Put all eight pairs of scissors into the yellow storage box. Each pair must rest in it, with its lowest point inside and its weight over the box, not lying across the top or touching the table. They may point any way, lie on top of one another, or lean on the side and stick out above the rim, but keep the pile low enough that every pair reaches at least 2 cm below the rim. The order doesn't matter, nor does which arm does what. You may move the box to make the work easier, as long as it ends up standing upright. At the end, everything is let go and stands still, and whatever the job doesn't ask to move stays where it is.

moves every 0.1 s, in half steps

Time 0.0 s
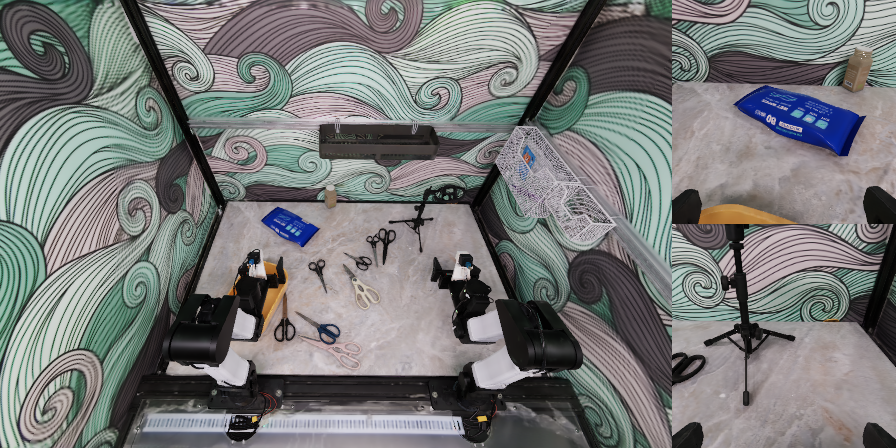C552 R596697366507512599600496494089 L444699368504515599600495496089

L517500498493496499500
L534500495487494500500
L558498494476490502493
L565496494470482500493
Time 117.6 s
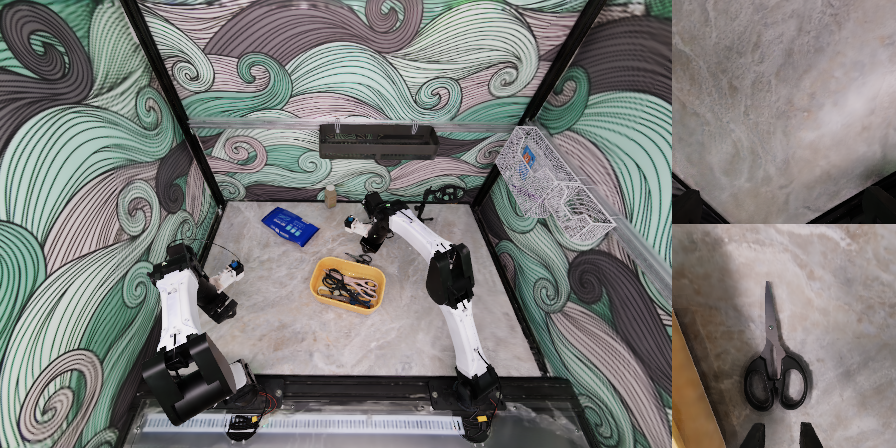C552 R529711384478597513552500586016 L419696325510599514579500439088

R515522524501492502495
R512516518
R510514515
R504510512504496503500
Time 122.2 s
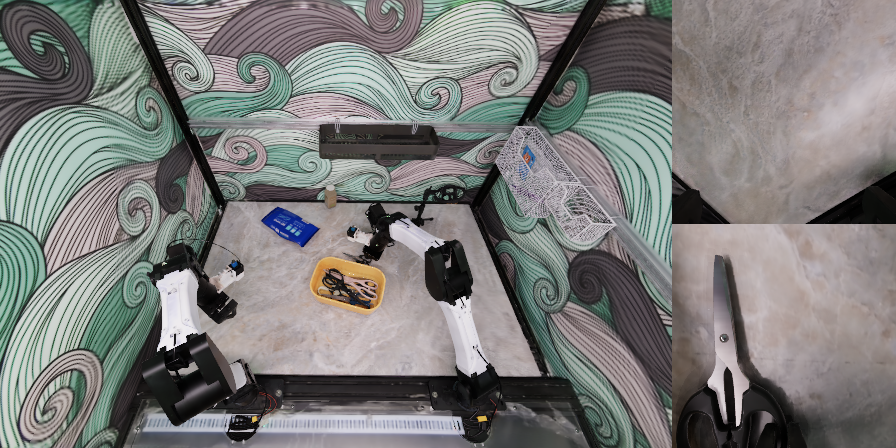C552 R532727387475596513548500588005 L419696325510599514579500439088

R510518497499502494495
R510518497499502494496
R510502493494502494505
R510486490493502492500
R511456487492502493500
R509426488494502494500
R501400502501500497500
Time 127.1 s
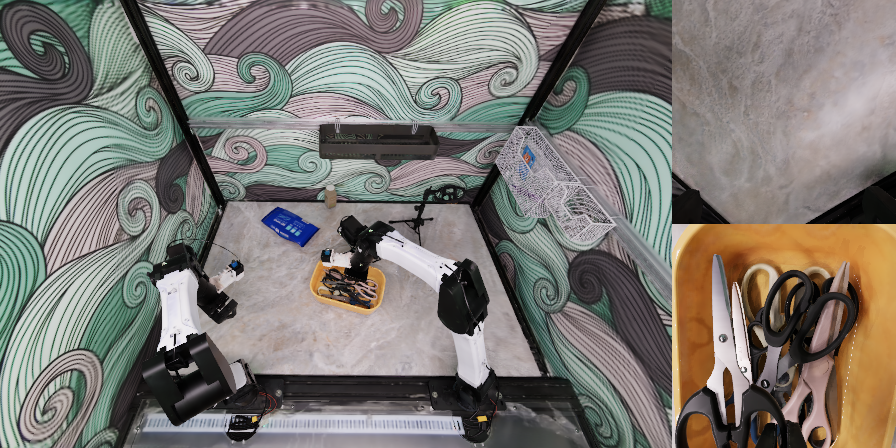C552 R513706351476597504520501598005 L419696325510599514579500439088

R488560502504494503500
R489542506504494503500
R490540503503494501500
R492540502
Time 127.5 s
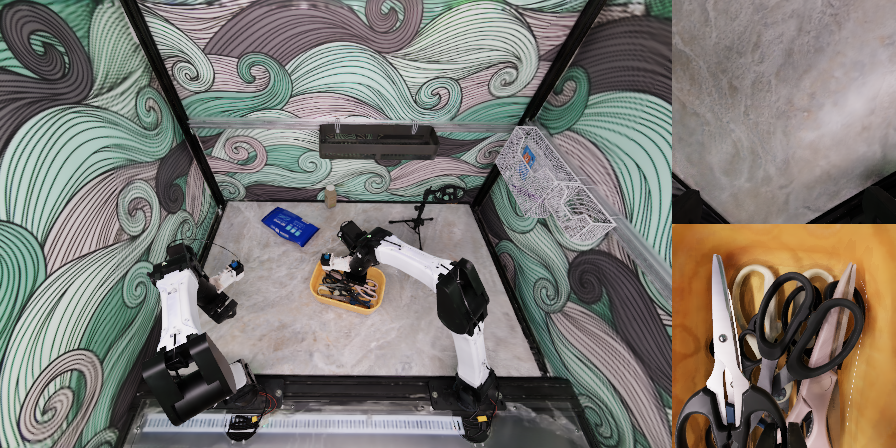C552 R512710352475597506519499598005 L419696325510599514579500439088

R496544497
R497546495
R497544495
R497544495
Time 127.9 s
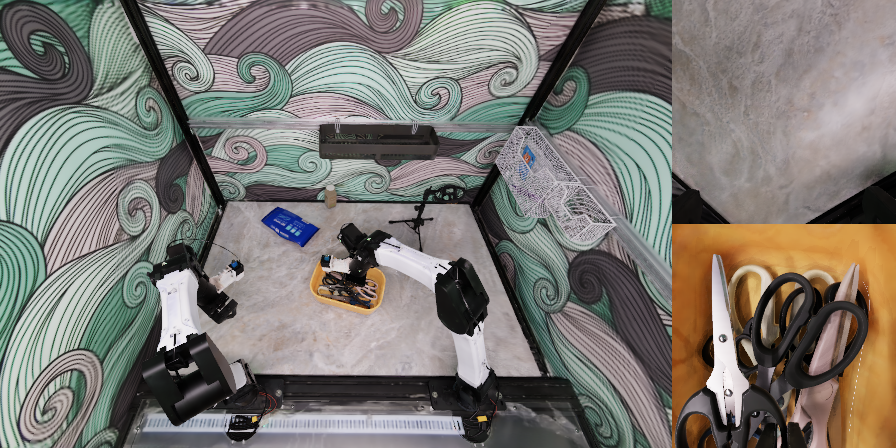C552 R511712352474596507519498598005 L419696325510599514579500439088

R499546494
R499550494495496496500
R501548493495496496500
R501544493495496496514
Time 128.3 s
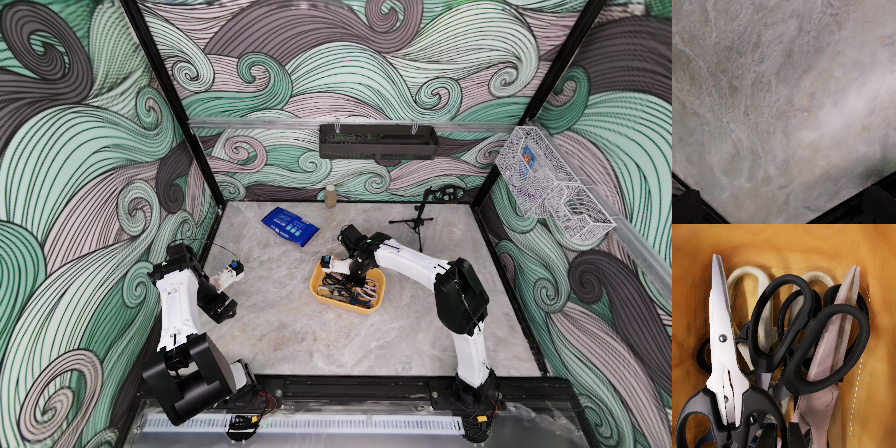C552 R511714353473596508519497598007 L419696325510599514579500439088

R501542490493498495508
R501540490493498495500
R501538490493498495500
R501538490493498495500
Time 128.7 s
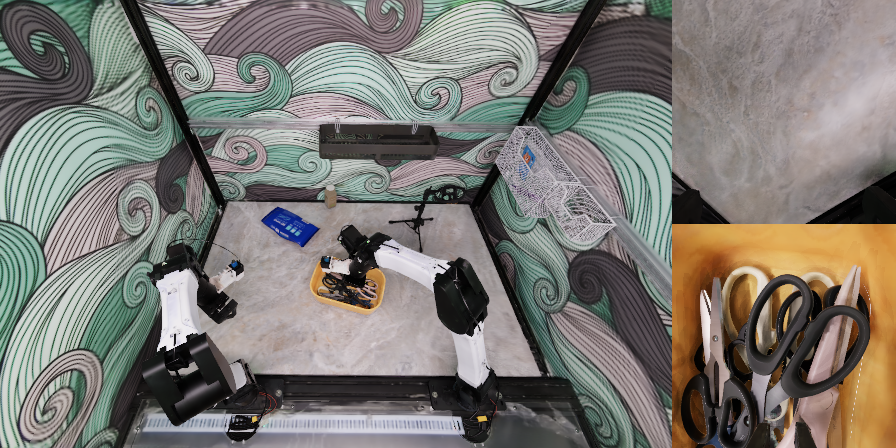C552 R511715353473596508518497598013 L419696325510599514579500439088

R501536490493498495500
R501530490493498495500
R501516493
hold
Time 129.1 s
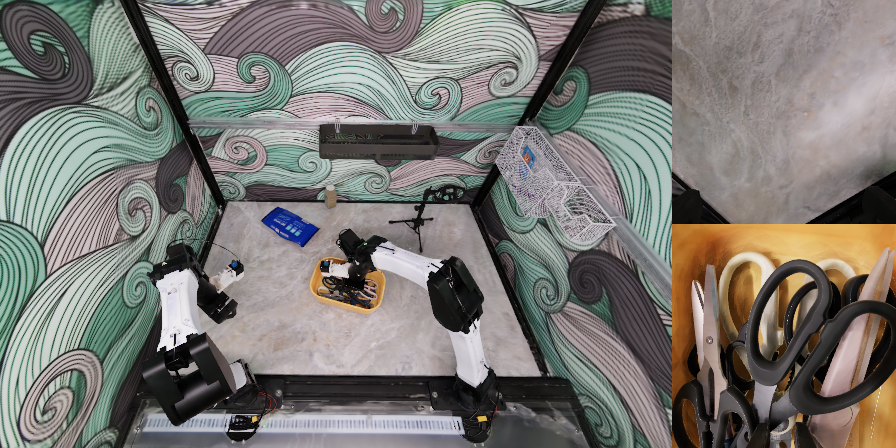C552 R511719352475597505518500598013 L419696325510599514579500439088

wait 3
R500484500
R502472499
R502448499502500499509
R501424502503500501509
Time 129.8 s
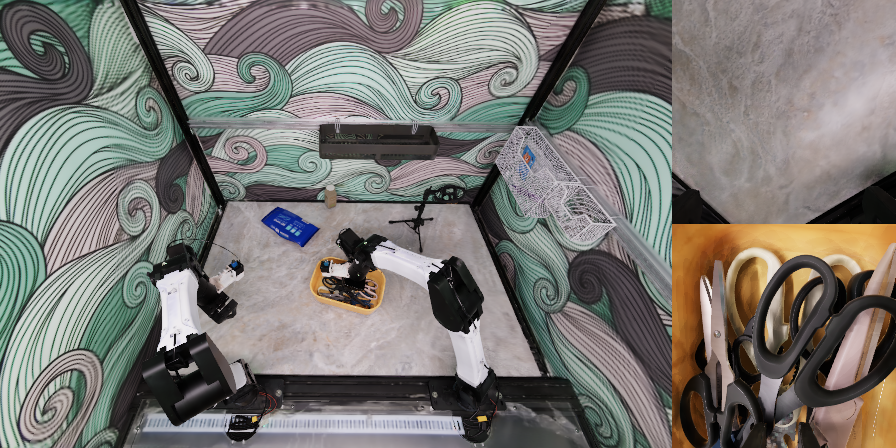C552 R512717351476597503518501598019 L419696325510599514579500439088

R509398495504500503539
R519380485504500503534
R532368471504500503540
R541360466504500503534
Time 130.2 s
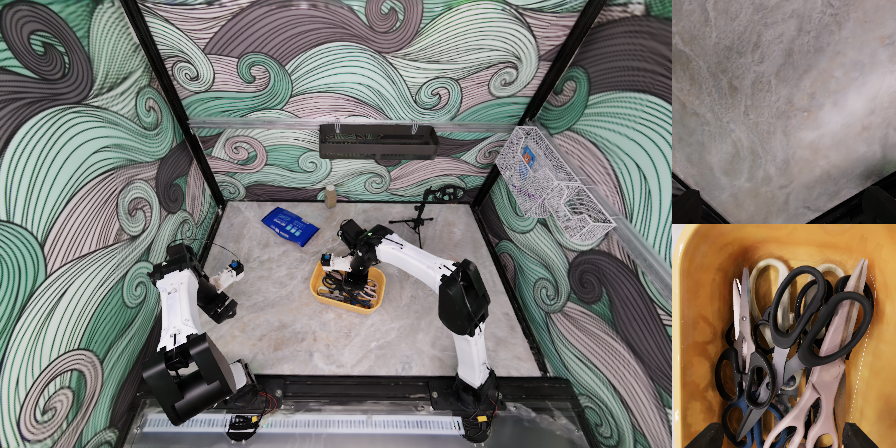C552 R513704349476597503517501599074 L419696325510599514579500439088

R534394475504500503522
R524432482503500501506
R515464490
R512476496
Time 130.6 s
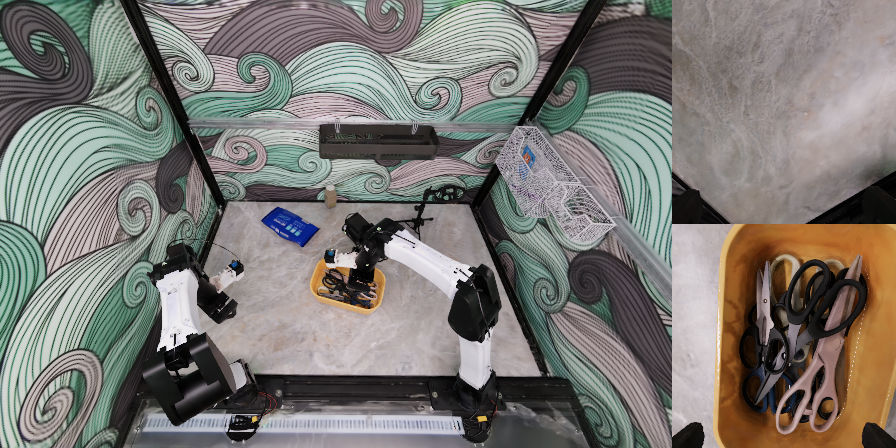C552 R516696346476597503516501599088 L419696325510599514579500439088

R507474501
R506474503505502504500
R502474504505502504500
R500476504505502504500
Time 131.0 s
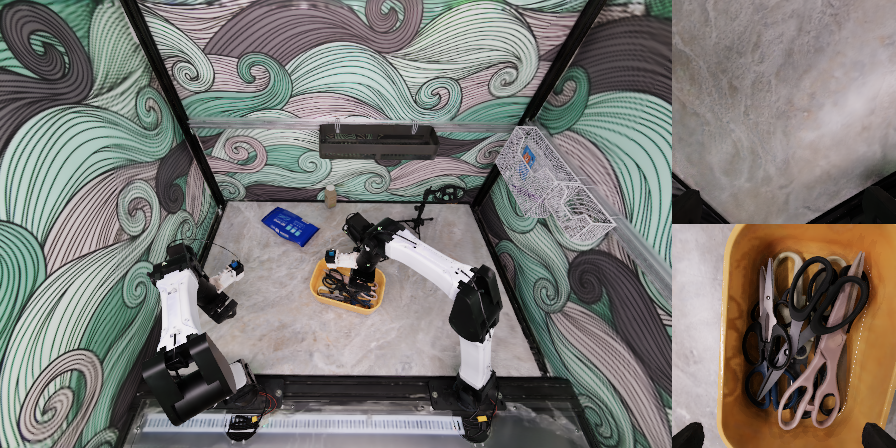C552 R516695346476597503516501599088 L419696325510599514579500439088

R500482504
R502490504
hold
hold
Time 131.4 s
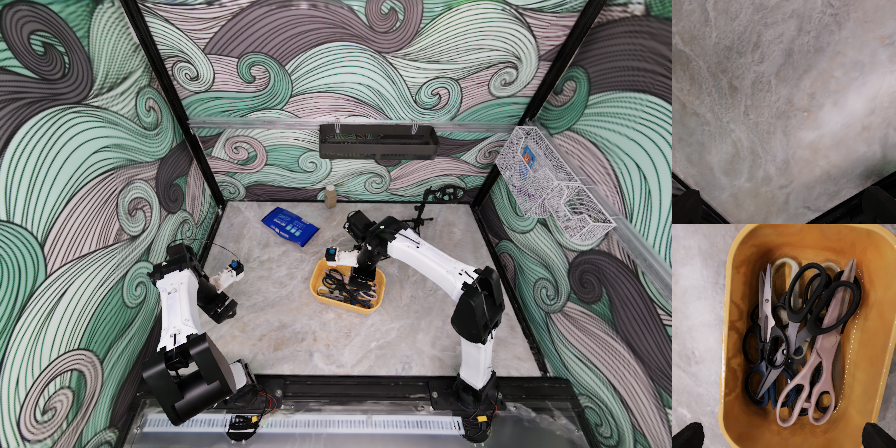C552 R516693346475597504516500599088 L419696325510599514579500439088

hold
hold
hold
hold
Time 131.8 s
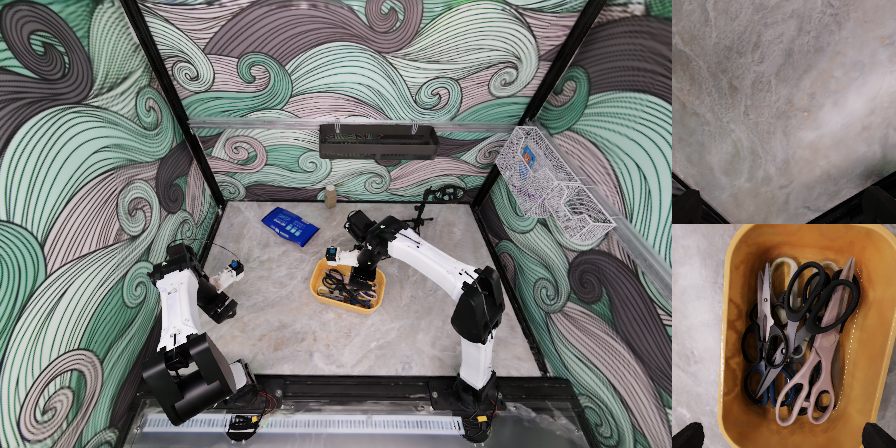C552 R516693346475597505516500599088 L419696325510599514579500439088

hold
hold
hold
hold
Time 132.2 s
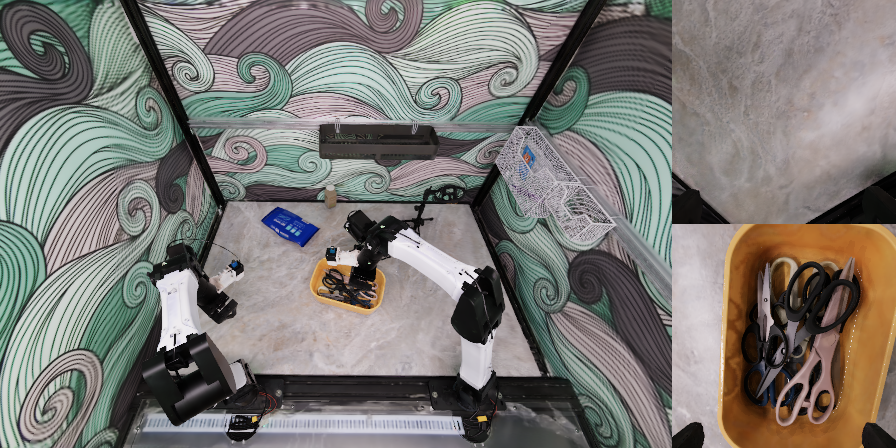C552 R516693346475597505516500599088 L419696325510599514579500439088

hold
hold
hold
hold
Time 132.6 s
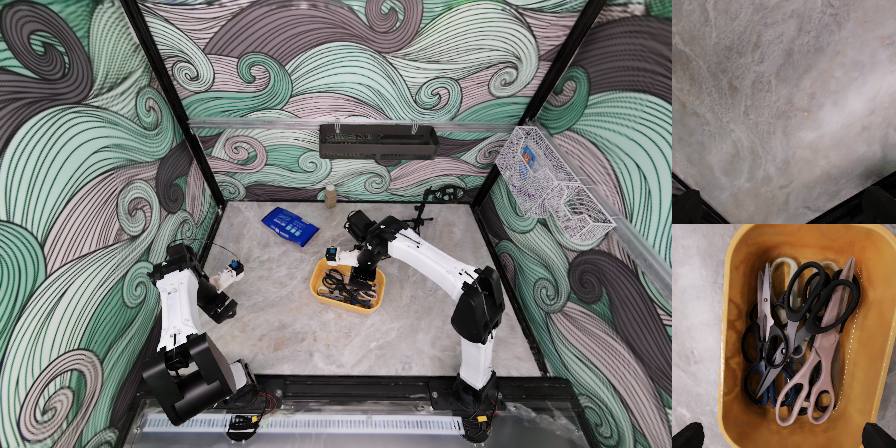C552 R516693346475597505516500599088 L419696325510599514579500439088

done
